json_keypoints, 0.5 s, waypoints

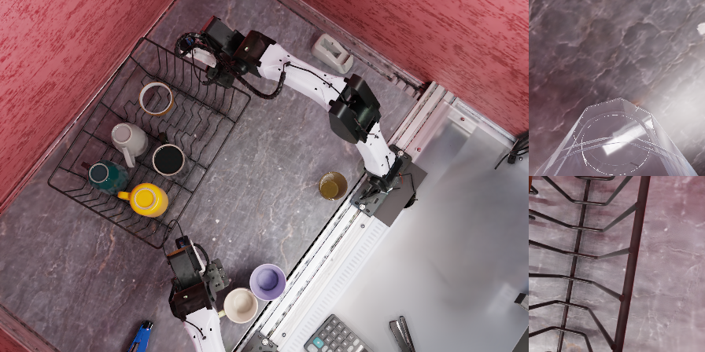R 507 -247 142, 43 18 -89, 29 -96 -5, 22. L 225 175 74, 14 -9 -99, -51 -86 1, 79. Camera 138 38 1352, 9 -12 -99, -80 -60 0
{"right": {"points": [455.5, -268.3, 248.1, 500.7, -226.7, 142.8, 513.0, -267.3, 140.6]}, "left": {"points": [208.4, 186.2, 191.9, 200.0, 132.6, 73.9, 250.4, 218.3, 73.3]}}

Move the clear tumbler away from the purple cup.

{"right": {"points": [410.9, -325.0, 268.7, 448.5, -252.3, 166.5, 477.2, -352.8, 159.3]}, "left": {"points": [208.4, 186.3, 191.9, 210.5, 150.1, 73.9, 240.0, 200.6, 73.4]}}
